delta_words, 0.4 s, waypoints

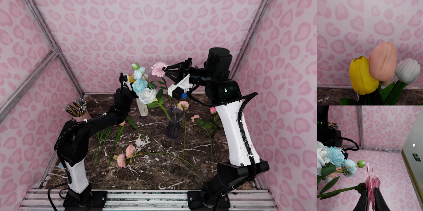R 24 348 463, -94 6 35, -8 -100 -5, 12. L -151 594 672, 15 0 99, 96 -23 -14, 7. Camera 885, -1 76 65, 100 1 0

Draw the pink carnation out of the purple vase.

R left 2 up 1 away 3 cw 1 close 12 L up 2 tipaway 1 close 7
